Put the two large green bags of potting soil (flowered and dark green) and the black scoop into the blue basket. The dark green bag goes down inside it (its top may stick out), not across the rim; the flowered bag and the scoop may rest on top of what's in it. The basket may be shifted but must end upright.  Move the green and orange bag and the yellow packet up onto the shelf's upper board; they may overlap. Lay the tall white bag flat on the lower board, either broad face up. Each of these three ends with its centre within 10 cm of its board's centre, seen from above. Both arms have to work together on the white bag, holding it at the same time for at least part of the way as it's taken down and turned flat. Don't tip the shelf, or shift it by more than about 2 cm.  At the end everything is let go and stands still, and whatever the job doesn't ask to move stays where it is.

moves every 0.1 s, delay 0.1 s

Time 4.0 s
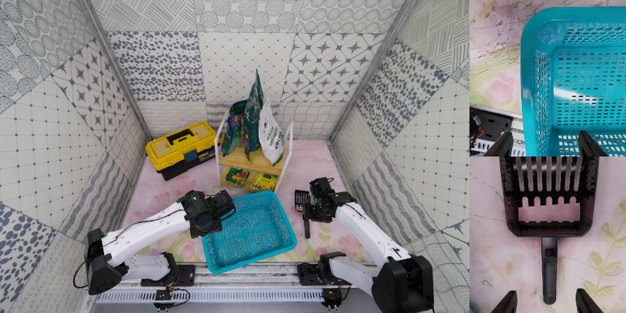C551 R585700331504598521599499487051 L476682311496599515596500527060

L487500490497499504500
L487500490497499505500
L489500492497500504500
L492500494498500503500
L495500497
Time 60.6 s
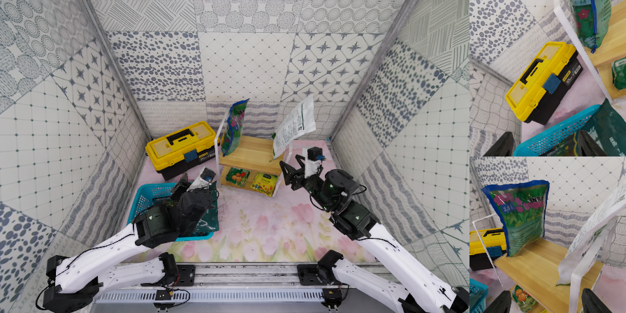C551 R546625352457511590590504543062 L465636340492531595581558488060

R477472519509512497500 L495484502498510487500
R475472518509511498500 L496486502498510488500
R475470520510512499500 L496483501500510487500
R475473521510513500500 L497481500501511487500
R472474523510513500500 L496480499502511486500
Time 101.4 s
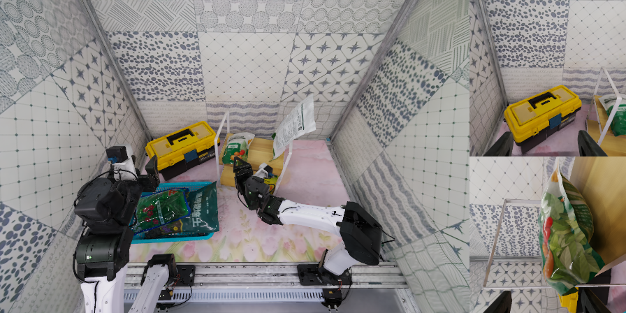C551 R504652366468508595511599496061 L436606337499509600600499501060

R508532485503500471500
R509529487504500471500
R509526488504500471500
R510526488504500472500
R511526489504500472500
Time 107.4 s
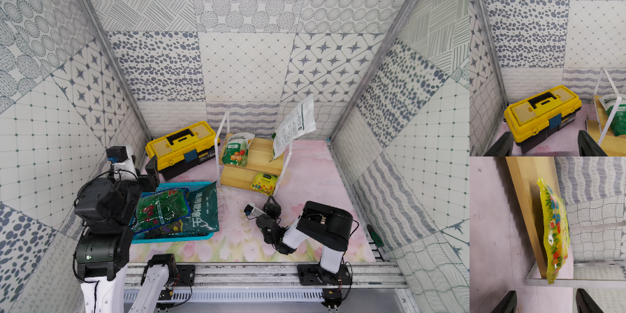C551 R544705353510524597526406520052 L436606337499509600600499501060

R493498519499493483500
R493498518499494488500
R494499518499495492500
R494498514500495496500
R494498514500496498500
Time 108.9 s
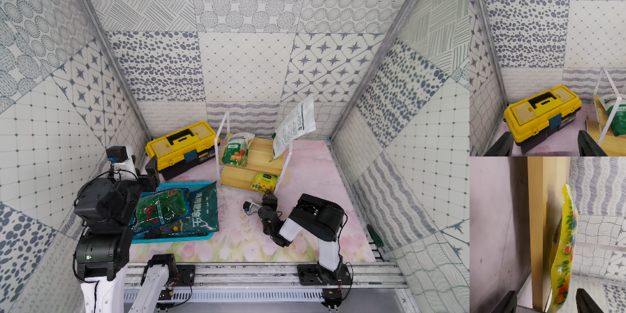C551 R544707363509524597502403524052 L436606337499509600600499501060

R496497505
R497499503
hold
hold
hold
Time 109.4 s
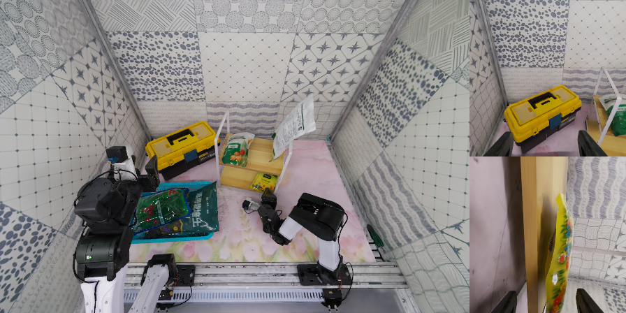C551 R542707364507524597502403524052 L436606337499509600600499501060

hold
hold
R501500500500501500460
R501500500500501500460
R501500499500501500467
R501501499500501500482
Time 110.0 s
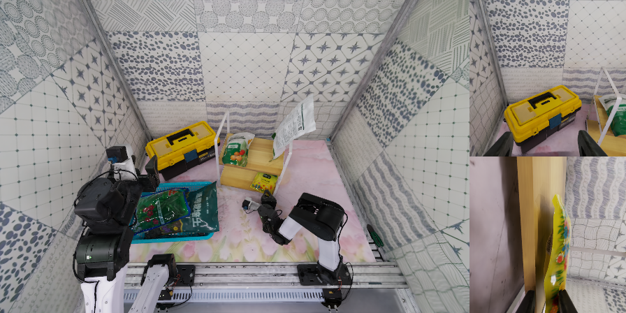C551 R542706364507523597503403523019 L436606337499509600600499501060

R501501499500501500483
R501501499500501500483
R501501499500501500483
R502501499
R502501499
R502498499
R502495499501501499490
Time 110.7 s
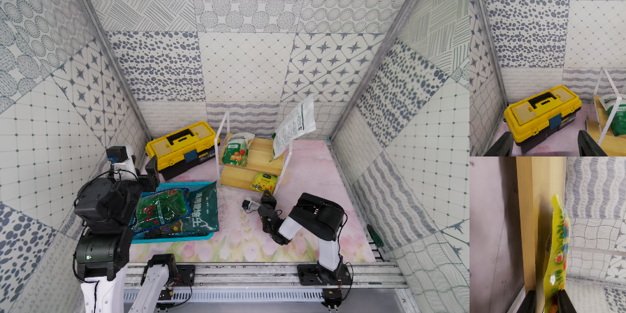C551 R542706364507523597503403523018 L436606337499509600600499501060

R503489499503501498490
R503483499504501498490
R502477498506501498490
R501471497507501499490
R499469491508500501490
R496468486508500502490
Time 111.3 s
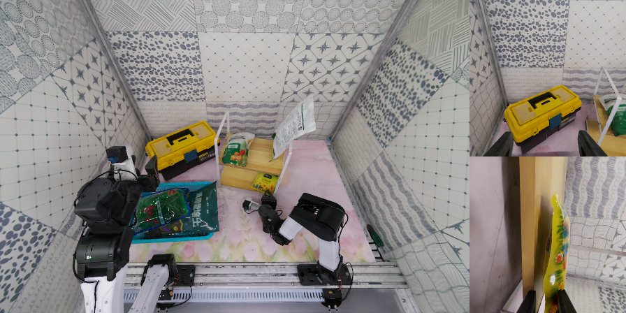C551 R543706364509523597499403523018 L436606337499509600600499501060

R488471480508498505490
R482472476508497507490
R474472474508494509490
R469470473508493512490
R474470478507494513490
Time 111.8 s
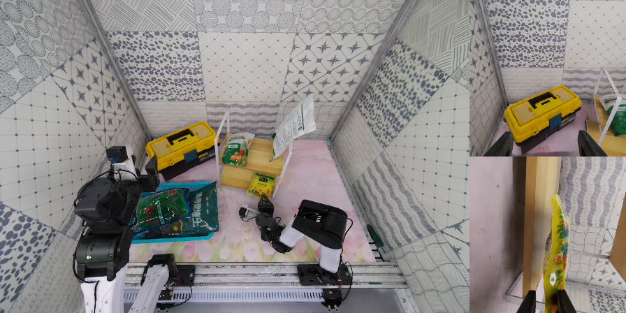C551 R537702356503519598494402520018 L436606337499509600600499501060

R476466477507494516490
R476463474508494518490
R479465475507495517490
R480465472507495518490
R484463471506495519490
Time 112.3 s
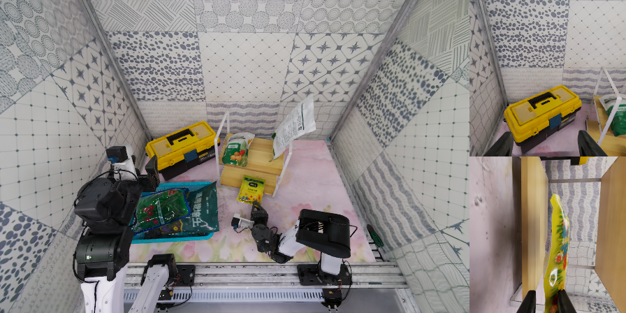C551 R525697344489515598500401515018 L436606337499509600600499501060

R489465478506497518490
R489460477506497519490
R489456476505497520490
R487446473506496523490
R485437474506496526490
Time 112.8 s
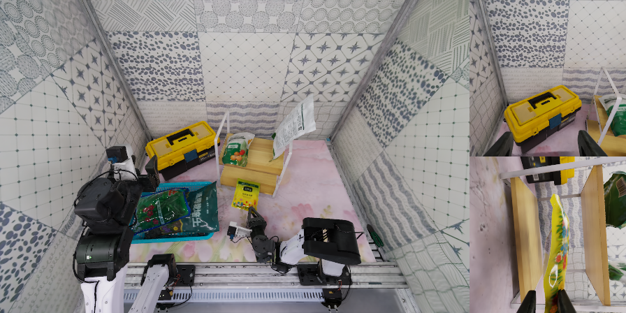C551 R519689334480509598511401511018 L436606337499509600600499501060

R487432481506498527490
R488428487505499527490
R491426495505500526490
R493427501505500525490
R496430507505500524490
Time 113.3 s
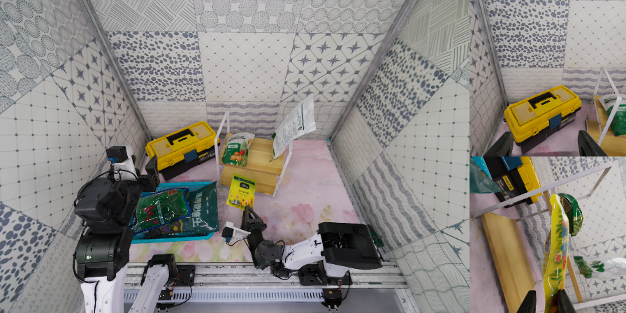C551 R514670329478498597534406506018 L436606337499509600600499501060

R497433510506500522490
R499438510506500520490
R500442510506499519490
R500454505505498515490
R500464501505496512490
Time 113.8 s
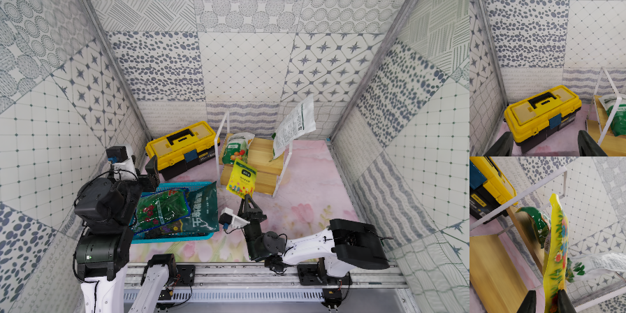C551 R512655332483492598549413501018 L436606337499509600600499501060

R500471499504496509490
R500474499504495508490
R500474499504495508490
R500474499504495508490
R499477498504496508490
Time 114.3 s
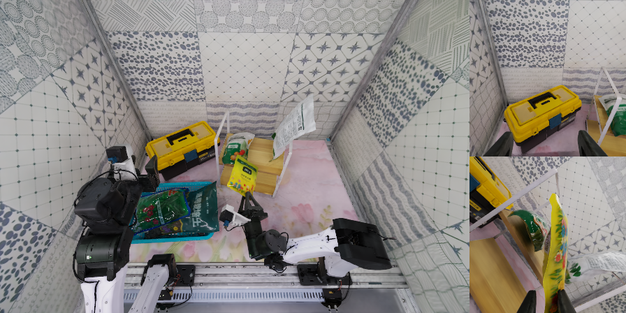C551 R513651333484490598553415500018 L436606337499509600600499501060

R497485499503497505490
R496493499502497503490
R497498499
hold
hold
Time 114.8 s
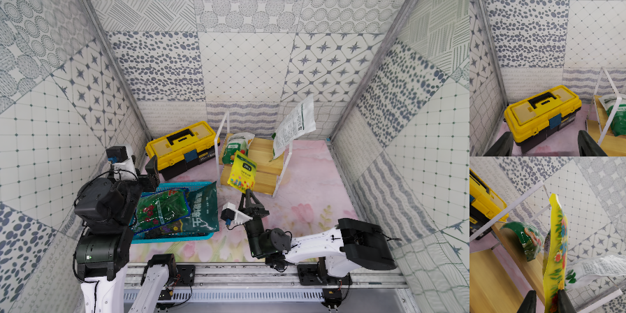C551 R512646332481486597558418500018 L436606337499509600600499501060

hold
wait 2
R494507508499496498490
R488512516497491497490
R493510528497491497490
R499507536497493498490
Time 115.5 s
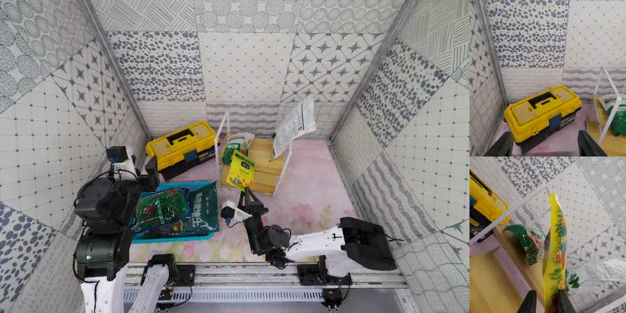C551 R511647336478487597558418502018 L436606337499509600600499501060

R500506527498495499490
R501506528498496500490
R503504530498496500490
R502501526498497501490
R509498531499500502490
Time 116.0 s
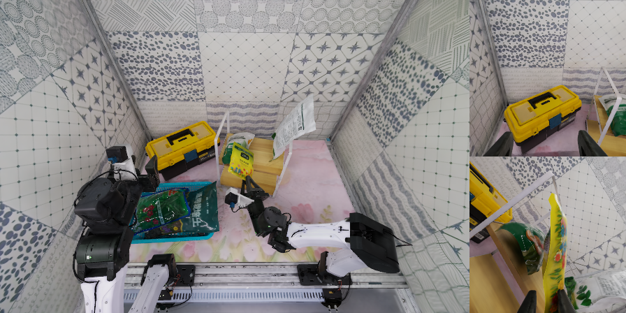C551 R513649349474489596555417506017 L436606337499509600600499501060

R511495532499502504490
R510494530500502504490
R515497532499504505490
R515501531499504505490
R510504522499503503490
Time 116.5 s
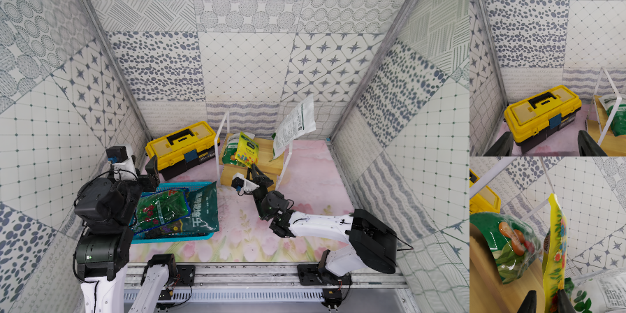C551 R518648361476489597558419505017 L436606337499509600600499501060

R510509516499504503490
R511513511499504503490
R511516507499503502490
R513519504499503502490
R511518501499503502490
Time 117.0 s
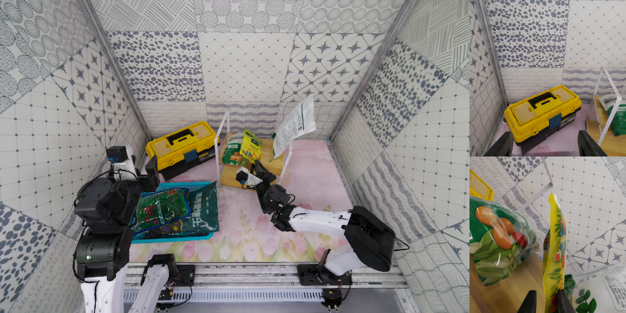C551 R523650368479491597560420505017 L436606337499509600600499501060

R507517500499503501490
R505515501500503501490
R505515501500503501490
R505514501499503501490
R506513501499503501490
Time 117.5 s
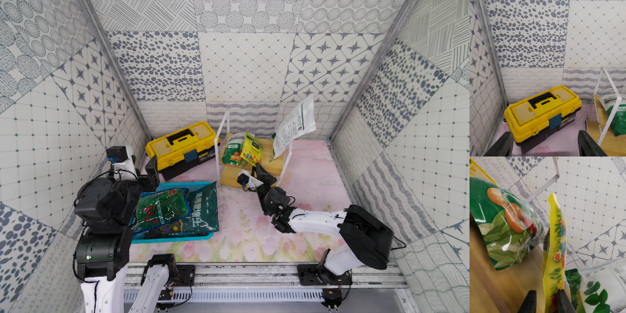C551 R524655368479492597559419506017 L436606337499509600600499501060

R506513501499504501490
R506516501499504500490
R506515501499504500490
R506512501499504500490
R507509501500504500490
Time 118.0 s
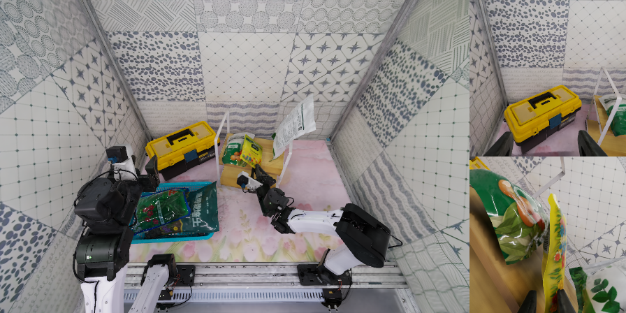C551 R524658368479493597558419507017 L436606337499509600600499501060

R507508501500504500490
R507508501499504500490
R507509501499504500490
R506508501499504500490
R505507501499503500490
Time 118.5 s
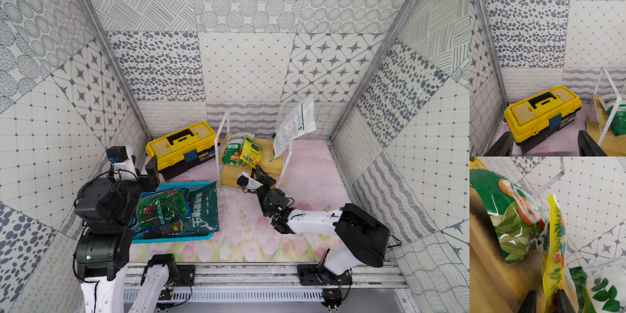C551 R524658368479493598559419506017 L436606337499509600600499501060

R504506501
R502504500
R501502500
hold
hold
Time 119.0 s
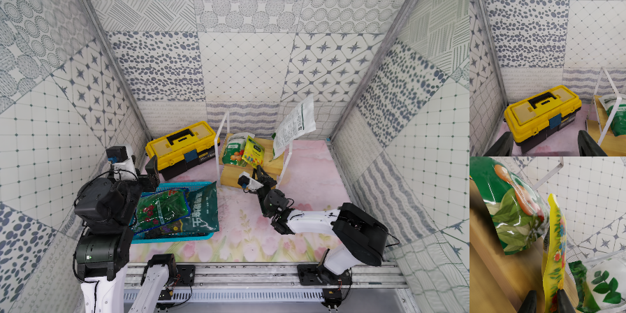C551 R526659368482493598559420505017 L436606337499509600600499501060

hold
R499501500500500499540
R499501500500500499540
R499502500500500499529
R499503500
R499504500
R499504500
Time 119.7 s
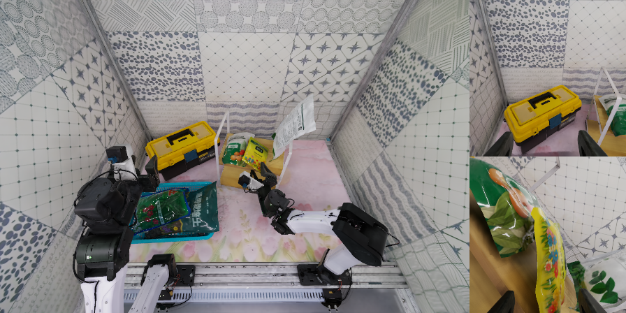C551 R526658368482492598560420504055 L436606337499509600600499501060

R499504500
R499504497
R500504494
R503504486
R504505477
R505497471498500503500
R507485471499500508500
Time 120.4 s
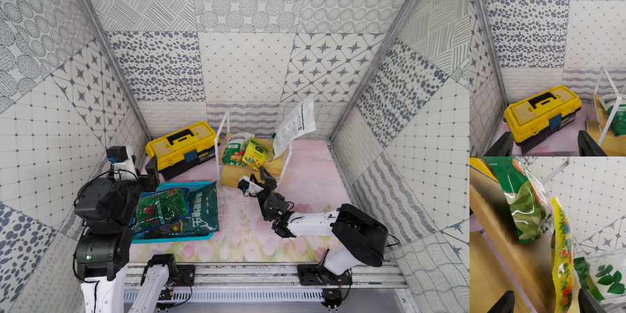C551 R526662364481495598557418507055 L436606337499509600600499501060

R509473479498501514500
R509472487495502518500
R508472495492502520500
R505469499491502522500
R504466501491501523500
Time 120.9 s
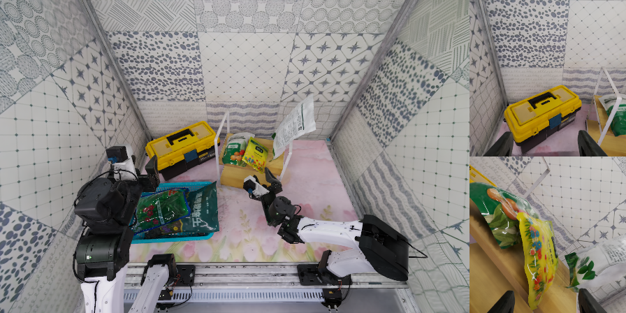C551 R528653358483495598570430509055 L436606337499509600600499501060

R505469501491501522500
R507470500490501522500
R510470500490501522500
R512467500490501523500
R514466499490502524500
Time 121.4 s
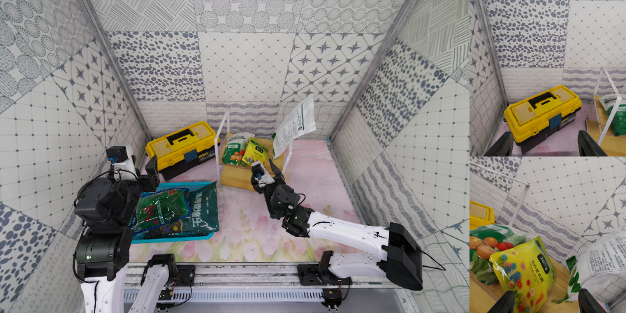C551 R529639358484499599587453514055 L436606337499509600600499501060

R516468499490502524500
R518470498489501523500
R521473497489501523500
R523473496489501523500
R524476495489501523500
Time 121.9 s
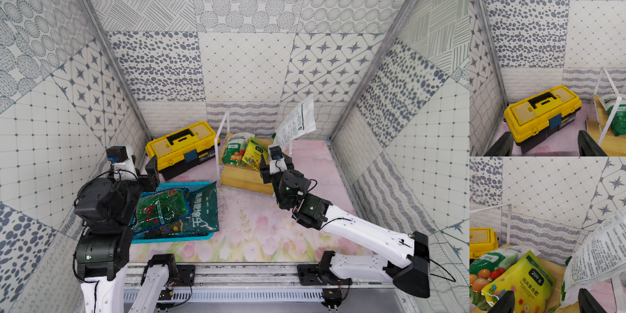C551 R534625359487505599597481514055 L436606337499509600600499501060

R525479494489502522500
R527482494488502522500
R529483493488502522500
R531484492488503523500
R531484491488503524500
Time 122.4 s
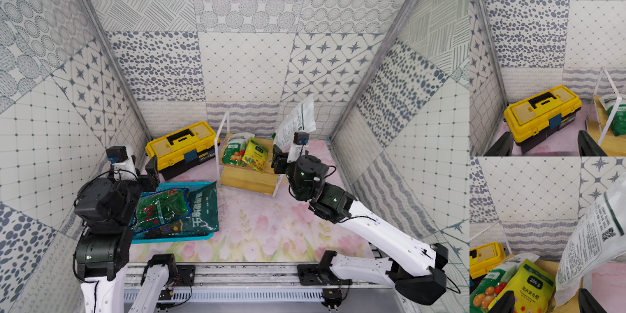C551 R544616359489513599599510509055 L436606337499509600600499501060

R530485491488503524500
R529485493488504524500
R526487494488504523500
R523488496488503523500
R520491501488503522500
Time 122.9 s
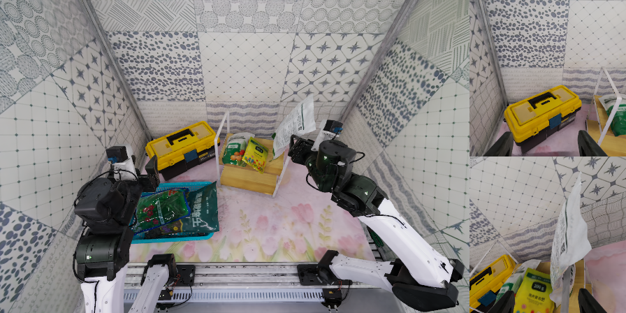C551 R556607359491521597592540500055 L436606337499509600600499501060

R518493505488504521500
R514494506490503519500
R511495505491502517500
R506499500493500511500
R501501496495499507500
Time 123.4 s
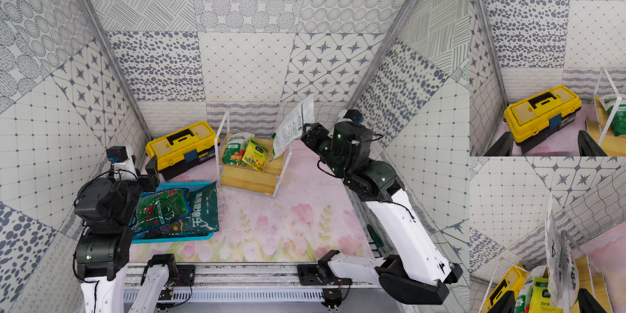C551 R563602363493528596579560488055 L436606337499509600600499501060

R499502494497498504500
R500500495498499502500
R501498495
R501498496
R501497496
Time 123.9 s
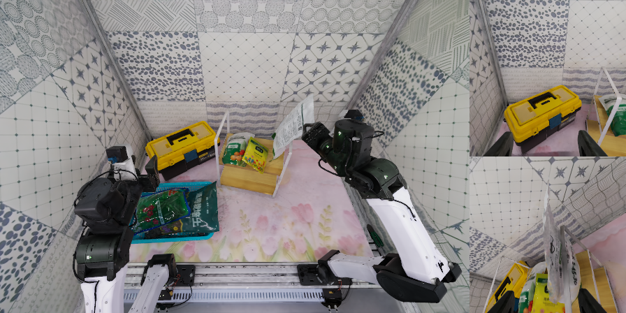C551 R563603363491532594577562486055 L436606337499509600600499501060

R501498497
R501497498
R501498498
R501498499
R501498499
hold
R501498499
R501499499
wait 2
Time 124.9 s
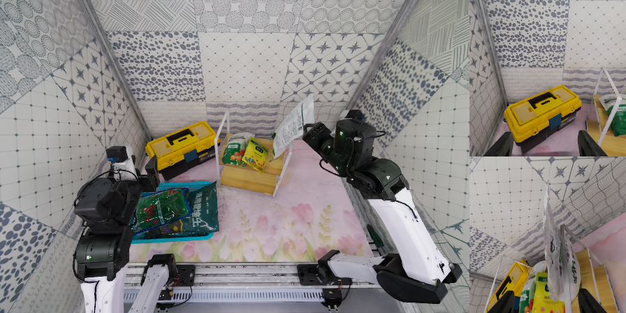C551 R563602362491532594577563486055 L436606337499509600600499501060

hold
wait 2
R499503507
R499505512500500500500
R498507519
R495510523500499500500
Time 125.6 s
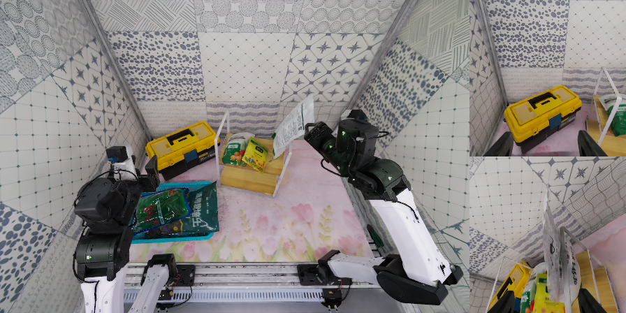C551 R564602362491531595576563486055 L436606337499509600600499501060

R493512523
R493511520
R494508517
R495507515
R495508515
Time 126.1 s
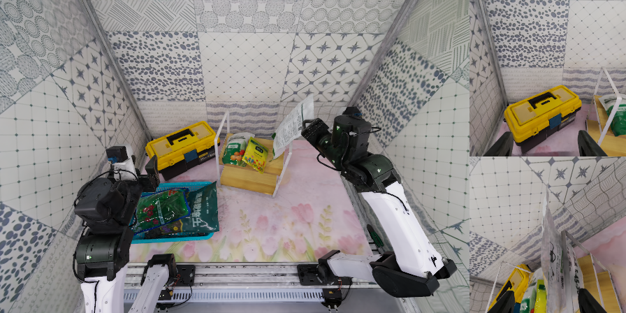C551 R564604368491531595576564486055 L436606337499509600600499501060

R495509513
R495509514
R496509514
R496509513
R496508510
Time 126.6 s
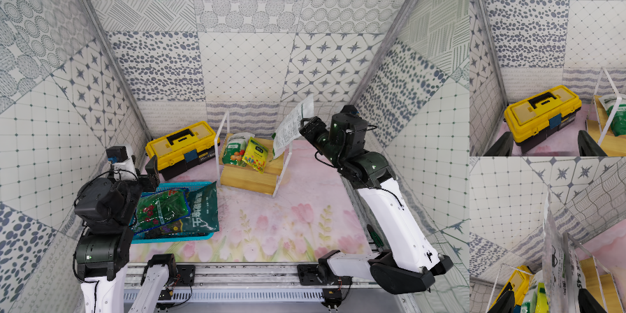C551 R563604371490531595575564487055 L436606337499509600600499501060

R497507508
R497507507
R497507506
R498507506
R498505504
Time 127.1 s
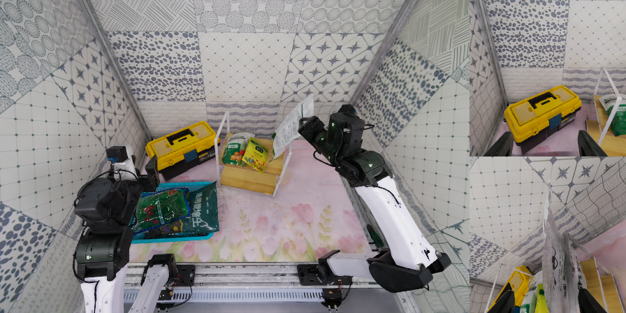C551 R562605373490531595576564487055 L436606337499509600600499501060

R499502502
hold
hold
hold
hold
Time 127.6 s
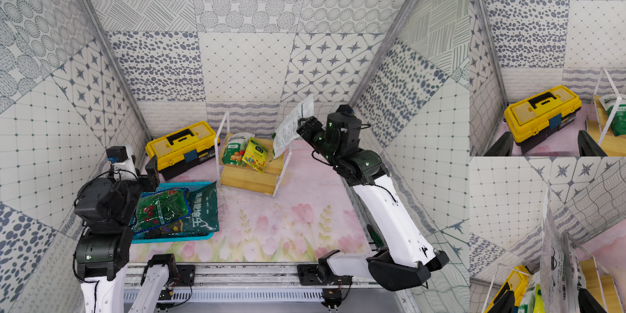C551 R562606374490531594576563487055 L436606337499509600600499501060

R501500499500500500460
R500500499500500500460
R500502499499500500463
R501503498499500500483
R501502497498500499484
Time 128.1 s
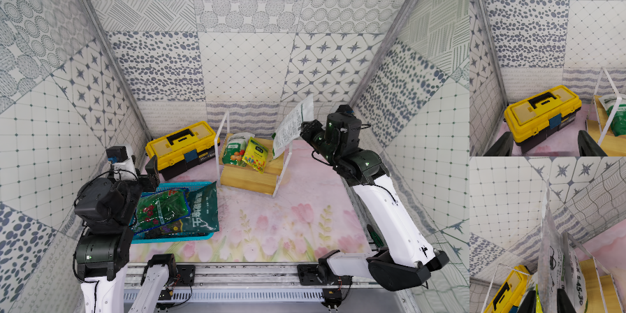C551 R562607374490531594576563487017 L436606337499509600600499501060

R502502496497500499484
R503497495497500499485
R504492495497500499490
R507487494497501498490
R510482493
R511478492501503497490
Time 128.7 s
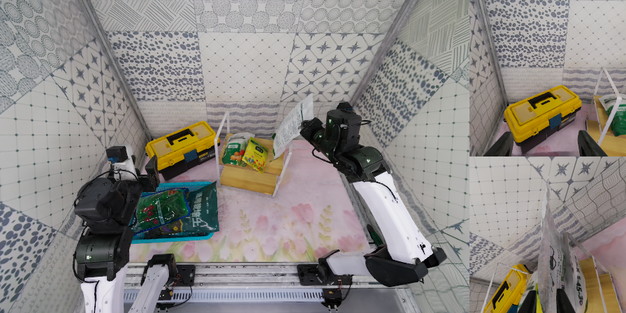C551 R562606374490534593577562485017 L436606337499509600600499501060

R512473491503504496490
R508469489506504495490
R505465487507504494490
R504463485509505493490
R504460485510506494490
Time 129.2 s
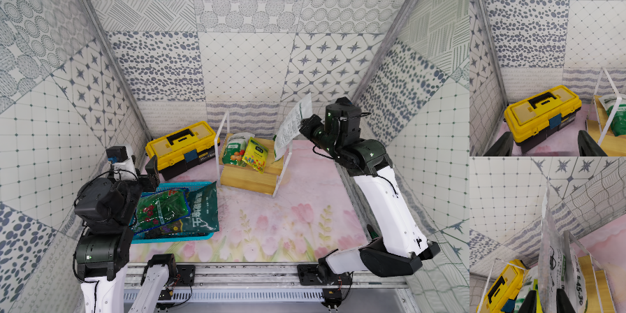C551 R560604374490539592581557485017 L436606337499509600600499501060

R504456487513506495490
R503451488515506496490
R503446489518507496490
R504441488520508497490
R502439486523507497490
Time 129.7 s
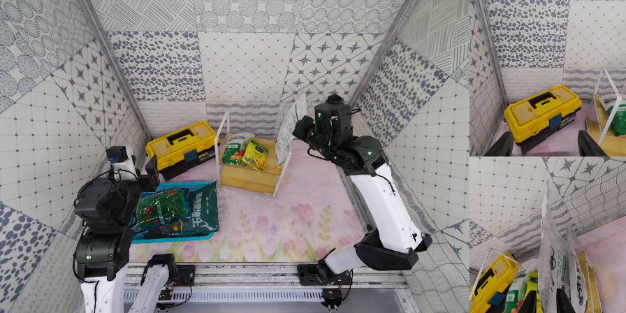C551 R555602370494541591589544486017 L436606337499509600600499501060

R500438483524506498490
R496440481523505498490
R496440481523505500490
R502442486522506504490
R506444488521506507490
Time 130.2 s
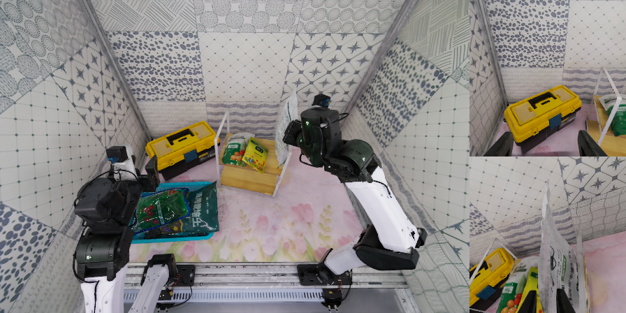C551 R547599365495535594595529494017 L436606337499509600600499501060

R507446490520507508490
R506448489519506508490
R507451490517506509490
R508454491516505511490
R509456492515505511490
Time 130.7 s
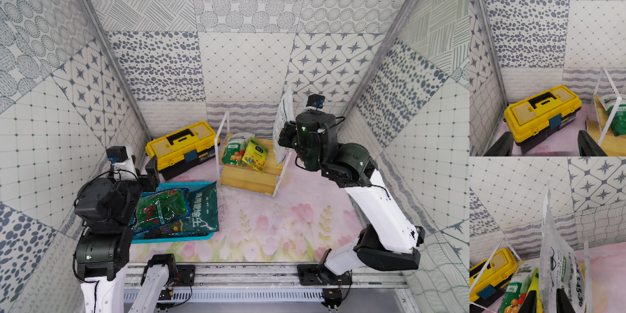C551 R543596362494530595597524498017 L436606337499509600600499501060

R507456492515505512490
R506457491514504512490
R506458492514504512490
R508458494514505512490
R511458495514506512490
